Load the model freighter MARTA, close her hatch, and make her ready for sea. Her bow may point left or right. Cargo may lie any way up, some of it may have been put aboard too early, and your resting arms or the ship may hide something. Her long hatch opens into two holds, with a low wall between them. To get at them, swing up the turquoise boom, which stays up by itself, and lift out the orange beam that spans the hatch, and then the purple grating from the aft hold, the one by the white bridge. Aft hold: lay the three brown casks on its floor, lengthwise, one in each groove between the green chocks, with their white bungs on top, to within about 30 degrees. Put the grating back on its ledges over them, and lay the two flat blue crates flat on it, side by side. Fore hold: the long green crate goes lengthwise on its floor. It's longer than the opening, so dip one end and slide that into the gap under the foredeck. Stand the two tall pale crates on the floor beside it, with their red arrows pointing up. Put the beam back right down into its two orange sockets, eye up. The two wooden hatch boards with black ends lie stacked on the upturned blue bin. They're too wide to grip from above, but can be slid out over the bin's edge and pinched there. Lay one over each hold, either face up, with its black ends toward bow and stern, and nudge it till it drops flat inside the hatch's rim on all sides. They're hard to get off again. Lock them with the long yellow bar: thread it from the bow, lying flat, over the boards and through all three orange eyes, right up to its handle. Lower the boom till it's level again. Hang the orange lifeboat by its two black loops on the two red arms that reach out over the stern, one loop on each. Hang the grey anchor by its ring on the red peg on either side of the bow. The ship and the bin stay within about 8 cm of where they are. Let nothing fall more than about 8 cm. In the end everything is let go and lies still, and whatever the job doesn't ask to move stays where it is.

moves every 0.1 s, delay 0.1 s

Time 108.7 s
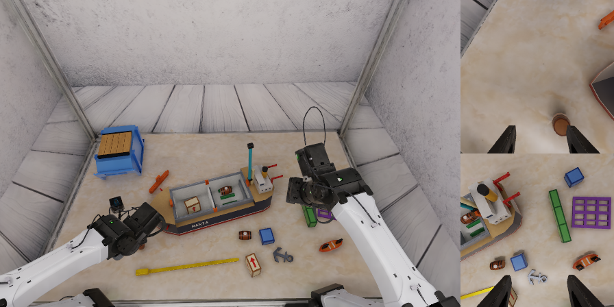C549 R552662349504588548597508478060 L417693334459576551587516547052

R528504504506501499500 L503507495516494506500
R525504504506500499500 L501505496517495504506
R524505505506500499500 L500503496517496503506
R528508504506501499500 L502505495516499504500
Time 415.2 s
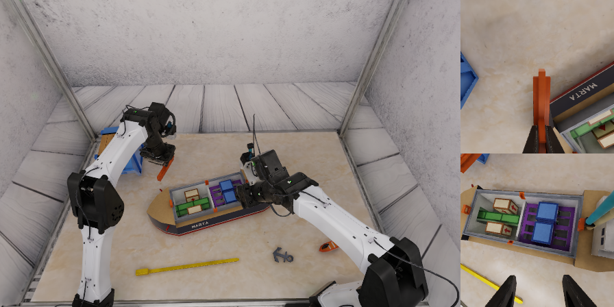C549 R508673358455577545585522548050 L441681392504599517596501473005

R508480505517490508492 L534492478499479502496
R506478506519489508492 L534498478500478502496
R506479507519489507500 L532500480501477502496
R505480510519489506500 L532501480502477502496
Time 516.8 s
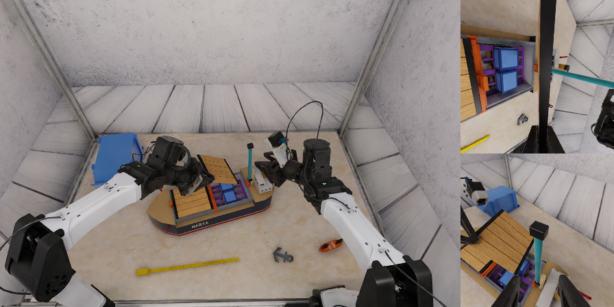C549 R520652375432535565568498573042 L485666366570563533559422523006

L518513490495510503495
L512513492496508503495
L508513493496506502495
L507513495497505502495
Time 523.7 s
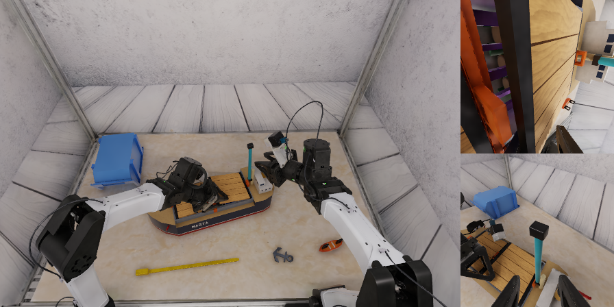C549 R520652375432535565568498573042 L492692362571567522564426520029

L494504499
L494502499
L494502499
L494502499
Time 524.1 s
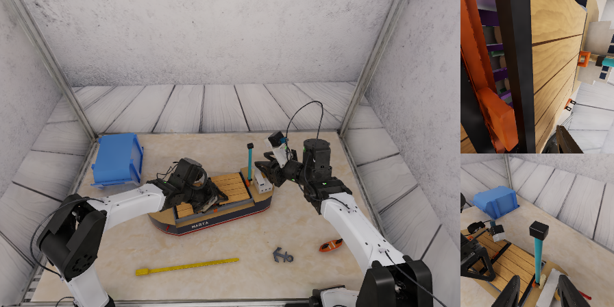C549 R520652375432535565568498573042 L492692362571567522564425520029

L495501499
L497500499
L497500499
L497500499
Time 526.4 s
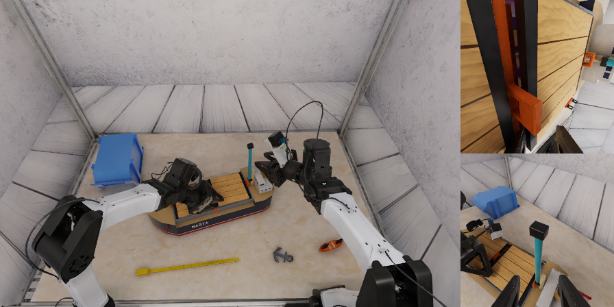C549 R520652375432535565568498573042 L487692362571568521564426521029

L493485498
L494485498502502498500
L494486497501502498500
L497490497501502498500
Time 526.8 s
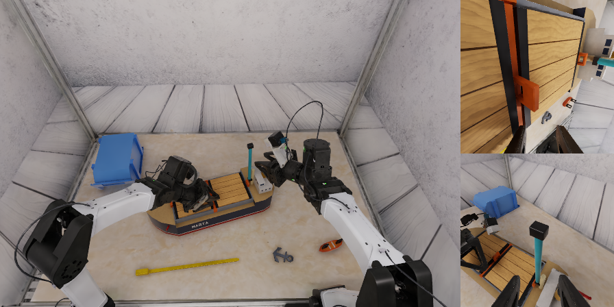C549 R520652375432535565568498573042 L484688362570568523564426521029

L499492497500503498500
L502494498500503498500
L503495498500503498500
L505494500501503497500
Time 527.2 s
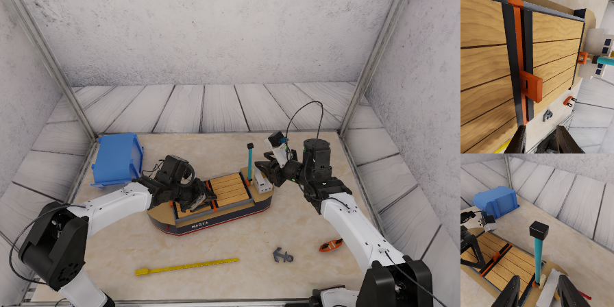C549 R520652375432535565568498573042 L483688361569569522565427521029

L505493500502502497500
L505493501502502497500
L504494502502501497500
L504494503502501498500
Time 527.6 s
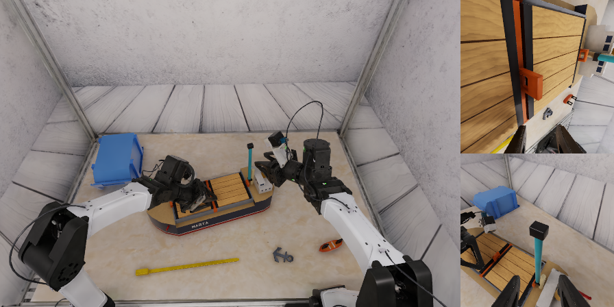C549 R520652375432535565568498573042 L483688360571568520565427520029

L503494503
L502496503
L502496503
L502496503
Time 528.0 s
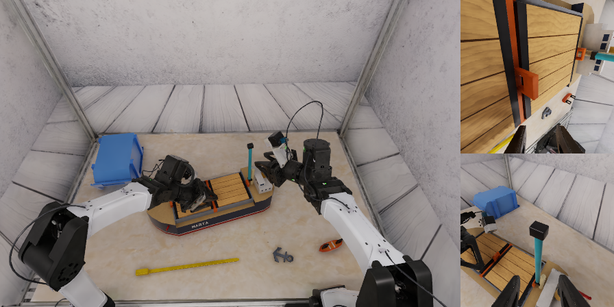C549 R520652375432535565568498573042 L484687360571567521564426520029

L501497502
hold
hold
hold
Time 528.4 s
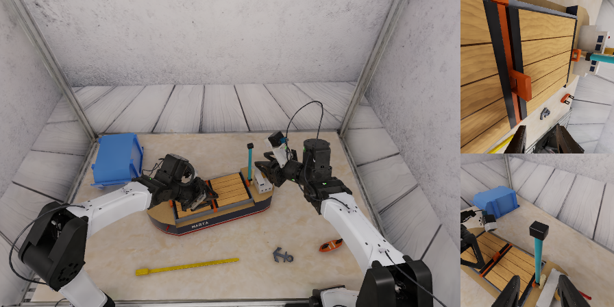C549 R520652375432535565568498573042 L484686361572566521564425519029

L491499492504504505500
L481497484509509511500
L472496477512513516500
L466499473513515520500
L464505471511516522500
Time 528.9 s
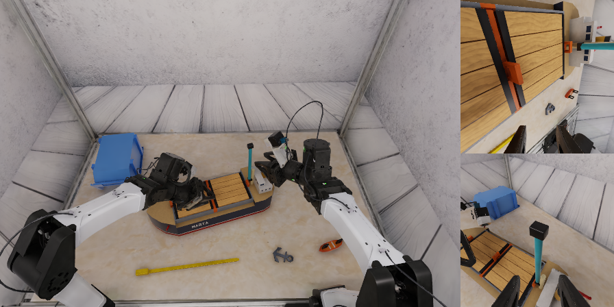C549 R520652375432535565568498573042 L480680357569568523570429501029

L462510470509517524500
L461511469508518524500
L461510470508518524500
L461509471508519524500
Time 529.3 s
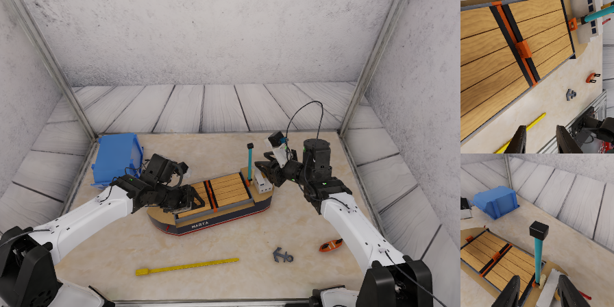C549 R520652375432535565568498573042 L471679349560577521580444480029

L461510471508520523500
L462511471507521523500
L462512471506521523500
L462513471505522523500
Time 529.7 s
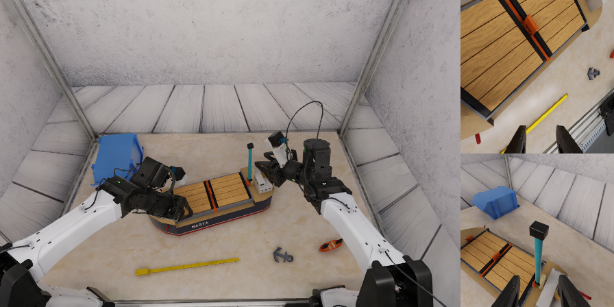C549 R520652375432535565568498573042 L463678342550584520582461458029

L461514471504522523500
L461514470502523522500
L461514469501523522500
L461515469500524522505
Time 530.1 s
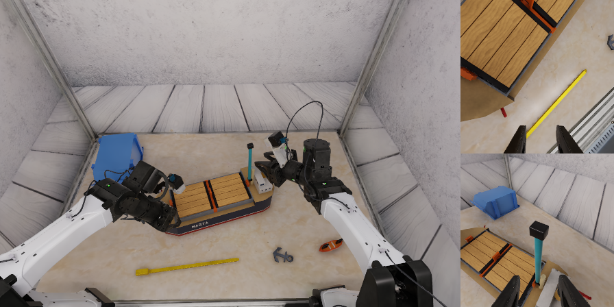C549 R520652375432535565568498573042 L454678336539590517575479438029

L461516469500524522505
L461520468499524522506
L461525468497525521500
L461531467496525521505
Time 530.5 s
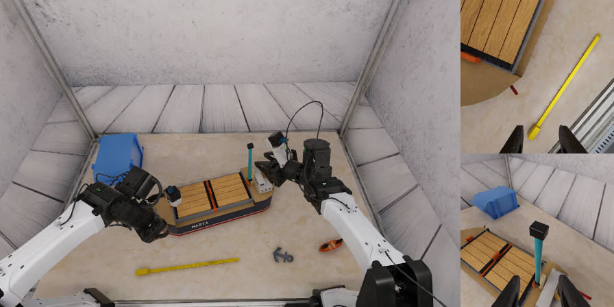C549 R520652375432535565568498573042 L446679329529595515561494421036

L462535468495525521500
L462539469495526520506
L464539471495525519505
L471531478495519515500
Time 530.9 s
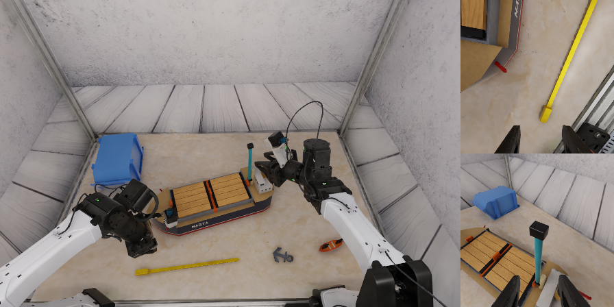C549 R520652375432535565568498573042 L438689322517598508540501408043

L475527481496516513500
L478524484496514511500
L478525483495512511500
L480523484495510510500
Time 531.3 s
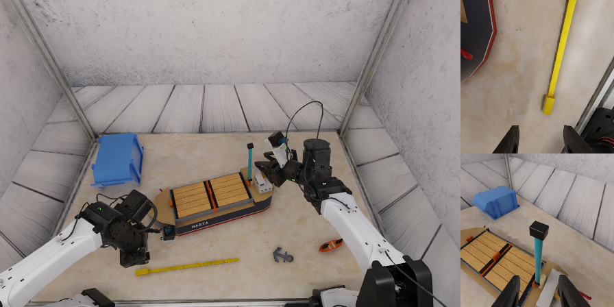C549 R520652375432535565568498573042 L433695318510599505525503403043

L483519486496508509500
L484517487496506508500
L485515488495505507500
L486515487495505507500
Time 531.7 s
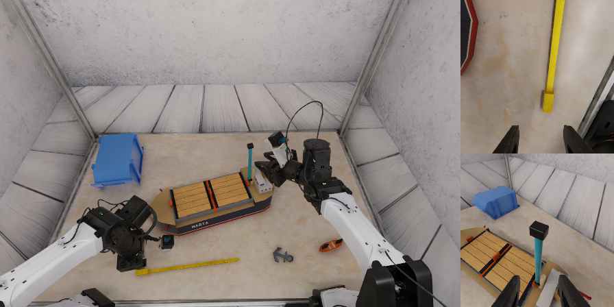C549 R520652375432535565568498573042 L431698316506600505517504402043

L486516486494504507500
L485516486494504507500
L486514486495503507500
L487511488495502506500
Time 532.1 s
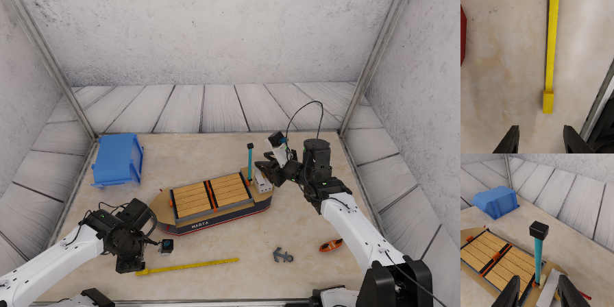C549 R520652375432535565568498573042 L430700316505600504512504401043

L489509489495501506500
L490508489495500505500
L490508489495499505500
L490508489495499505500
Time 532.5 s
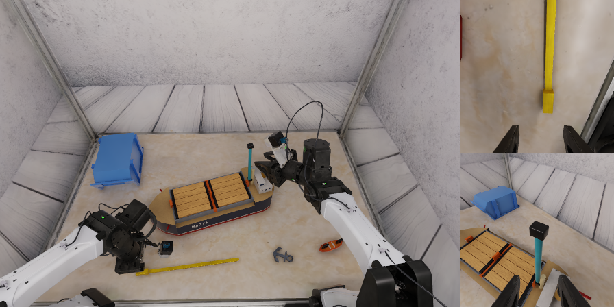C549 R520652375432535565568498573042 L429701315504600504511504401043

L491507490495499505500
L493505492496499504500
L495503494497499503500
L497502495
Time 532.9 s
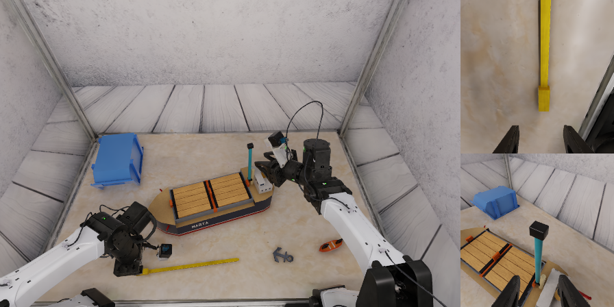C549 R520652375432535565568498573042 L427702314501600502511501401043

L498501497
hold
hold
hold
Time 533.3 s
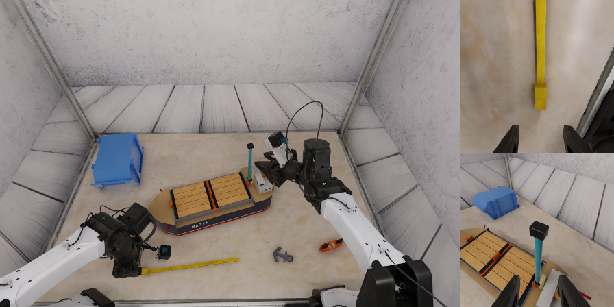C549 R520652375432535565568498573042 L427703313500600501511501401043

hold
L502510504502500498500
L504519507503500497500
L505518508504500497500
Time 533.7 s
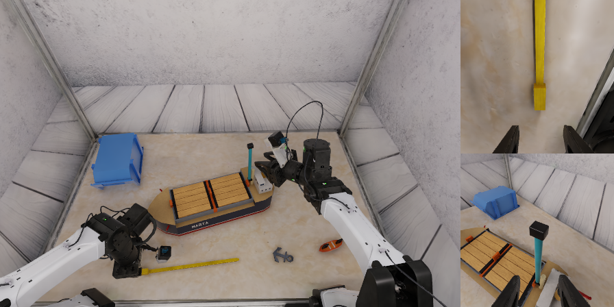C549 R520652375432535565568498573042 L426706312499600499512500401043

L506516510504500497500
L506514510504500497500
L504515507503500497500
L504513505503500497500
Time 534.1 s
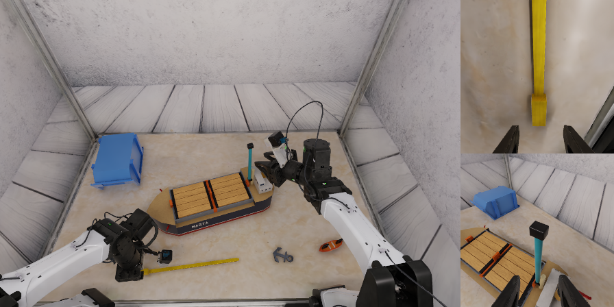C549 R520652375432535565568498573042 L426711312499600499512499401043

L504510506503500497505
L505508506503500498505
L504508506
L504507505502500498500
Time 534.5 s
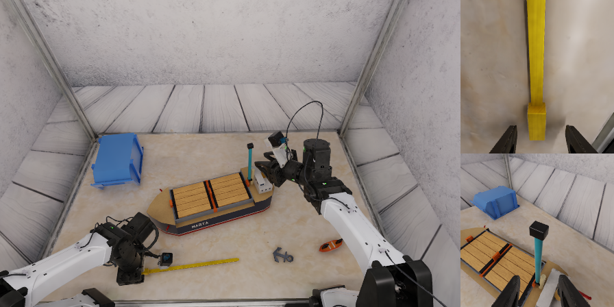C549 R520652375432535565568498573042 L426715312499600499513500401047

L503507505
L504507505
L504504505
L504502505
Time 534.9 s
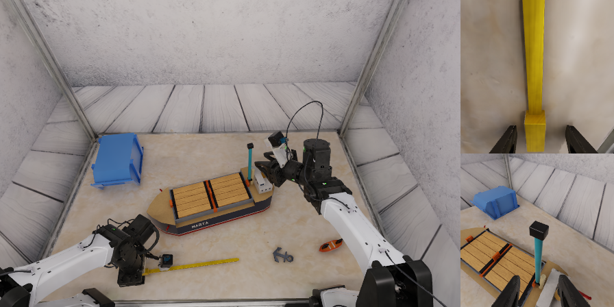C549 R520652375432535565568498573042 L426716311499600499513499401047

L504502505
L504502505
L504502505
L503502504
L503502504
L503502504
L503502504
L503502504
L503502504
L503502504
L503502504
L504502504
L503502504
L503500505
L504497506
L504497506
L504497507
L504497507
L504497507
L504498507
L504500507
L505500507
L504500505
L504499504501501499460
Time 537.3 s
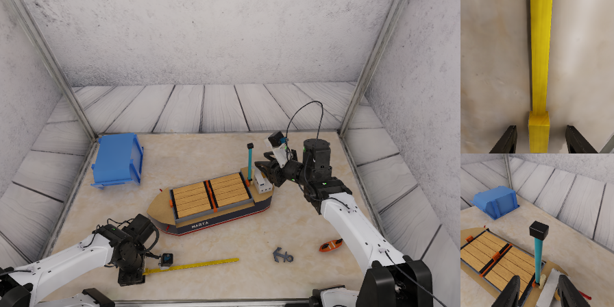C549 R520652375432535565568498573042 L426716312499600500513500401047

L504499504501501499460
L503499503500501499480
L503499502500501499493
L503499502500501499493
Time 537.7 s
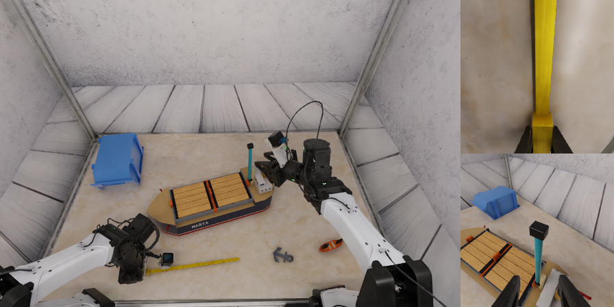C549 R520652375432535565568498573042 L426716313499600500513500401016

L502499502500501499493
L502495501
L501490500
L501482501
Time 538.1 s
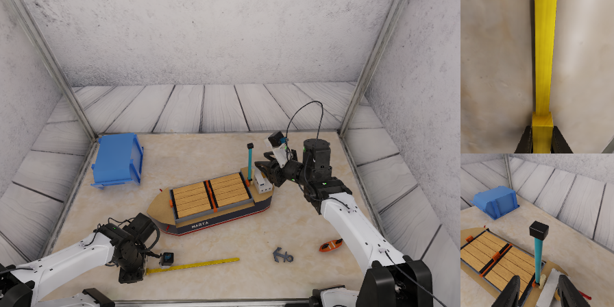C549 R520652375432535565568498573042 L426716313500600500513500401016

L501475500
L500478499
L499485496
L497493493
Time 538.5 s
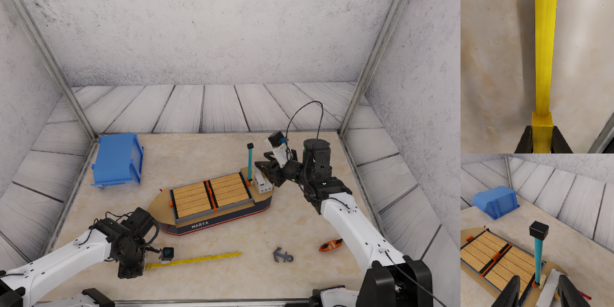C549 R520652375432535565568498573042 L427710315501600502512502401016

L497495494
L499496497
L500496498
L500496499
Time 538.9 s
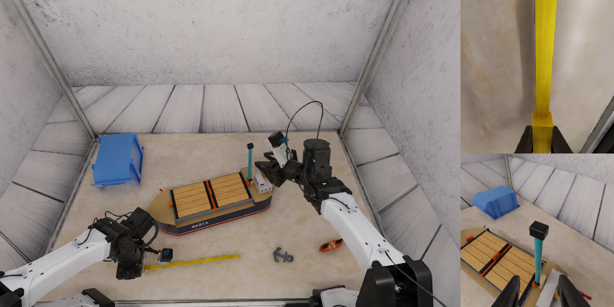C549 R520652375432535565568498573042 L427710313499600500512500401016

L500496499
L500496499
L501497499
L501499499
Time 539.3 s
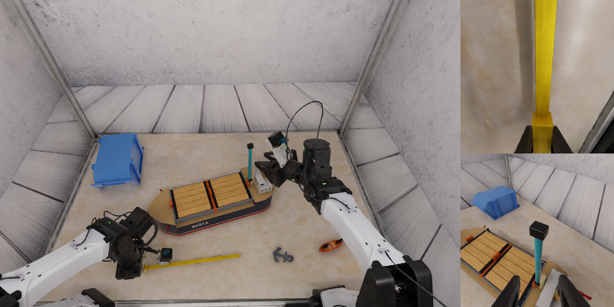C549 R520652375432535565568498573042 L426709313500600501512501401016

hold
hold
hold
R493508496498503499500 L492489495
R485516492497506499500 L484477491499500500490
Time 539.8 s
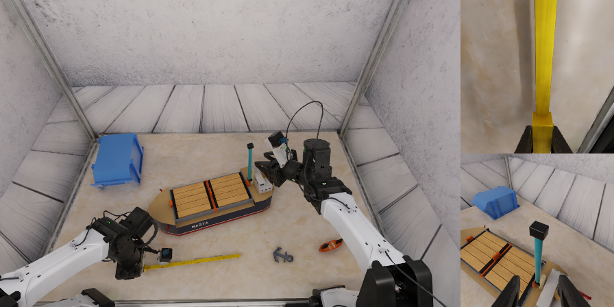C549 R520652376433535565569497573042 L426708313500600500512500401016

R480523488496508498500 L477466487498500501490
R486518491497509499500 L481473486497501502490
R487514492498509499500 L478476482494502503490
R484514490499509500500 L475477480492502503490
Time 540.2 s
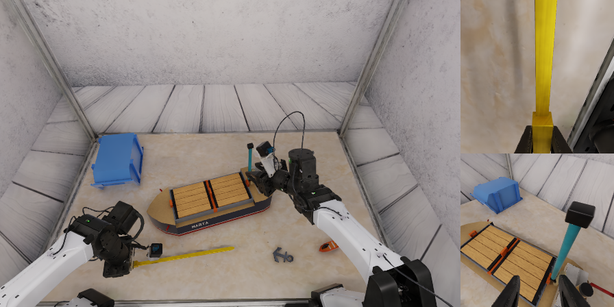C549 R513660371436541565571499570042 L421699311501600502514502401016

R476519484498508500500 L472471481493502502490
R475521483498508500500 L471474486496503501490
R476520485499509500500 L470480489498505501490
R477519486501509500500 L470485492499505501490
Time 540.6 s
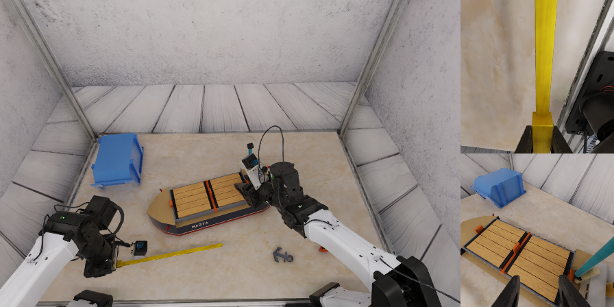C549 R502668363438545564572500570042 L411690309501600501519501402016

R487511493501508501500 L480490494499507501490
R487512494501508501500 L477494501499506501490
R483515492501508501500 L472498507499504501490
R476523486500507501500 L463498512500501501490
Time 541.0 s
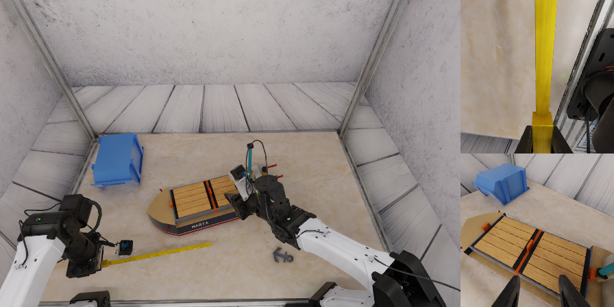C549 R496672358440545567574499567042 L403686309500600503521502402016

R482520489500506501500 L473500511500503501490
R485516492501508501500 L472501516501504501490
R483514492502508502500 L468503519501503502490
R477518487502507502500 L460503522501499502490
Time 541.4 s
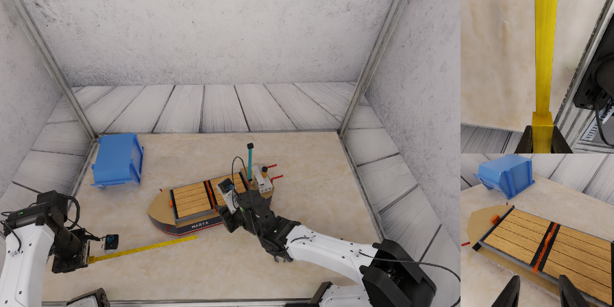C549 R488679352442546567575499566042 L393686312500600501523501403016

R484516490502506501500 L469503519
R486516492502507501500 L471506522501501502490
R484514491503507502500 L471507525501501502490
R479519486503506502500 L466510529500499501490
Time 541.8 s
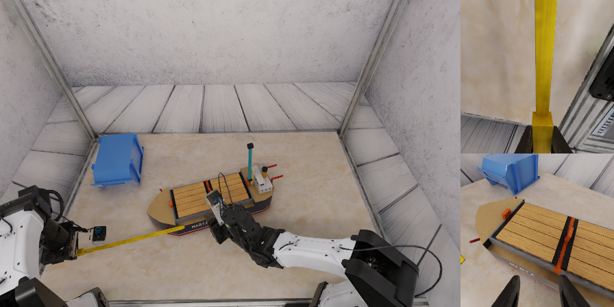C549 R480685347443546568576498565042 L384687318500600501526501403016

R478522484502505501500 L466511534500498501490
R480521486503506502500 L468511536
R481519487503506503500 L470511536500499501490
R487510493503506503500 L478509526
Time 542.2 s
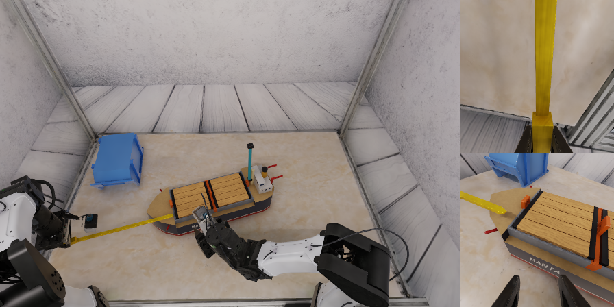C549 R472694339443547568575495566042 L374690329501600500528500404016

R489507494503506503500 L484507518
R489505495503505504500 L490505512
R486507493503504503500 L490505510499499501490
R486507494503504503500 L491506509
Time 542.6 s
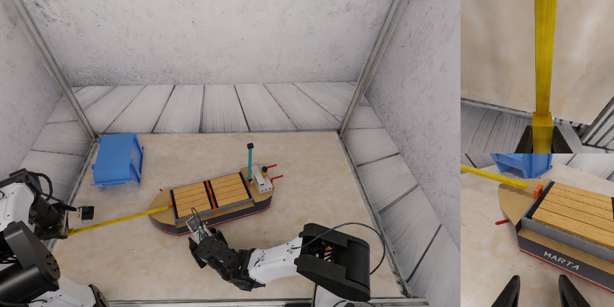C549 R469699335444547569576494565042 L370691335500600501528501404016

R488502497503504504500 L493507507
R489499499503504504500 L493506506
R491498500503504504500 L494506505
R493497501502504503500 L495505503
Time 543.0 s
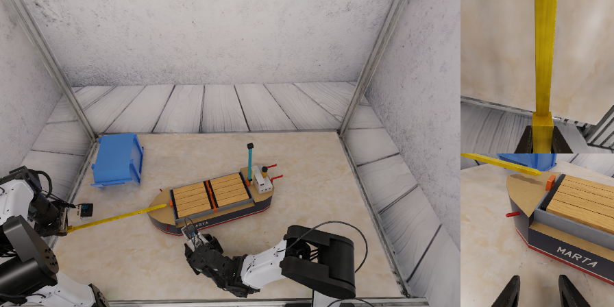C549 R466702333445546570576494565042 L368692337500600501528501404016

R494499500502503503500 L496505501
R494500500502503503500 L497504500
R494502498502503502500 L497504500
R494502498502503502500 L497505500
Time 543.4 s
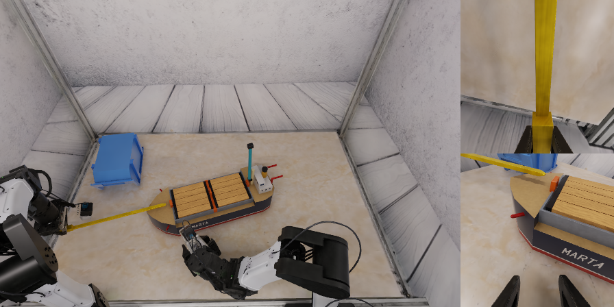C549 R464703332445545570576493565042 L368692337500600501528501404016

R495498500502503502500 L498504499
R497496502502503502500 L498503499
R498496503501503502500 L498501499
R498497503501503502500
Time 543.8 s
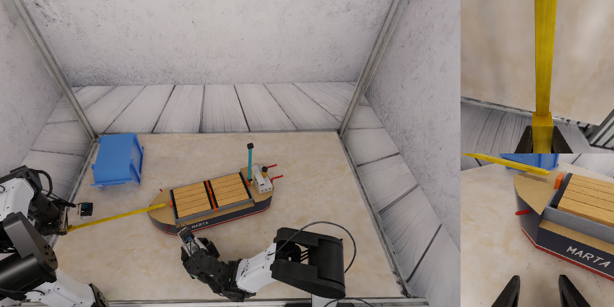C549 R463703331445545570576493564042 L367693337500600500528500404016

R498497503501503502500
R499498502
hold
hold
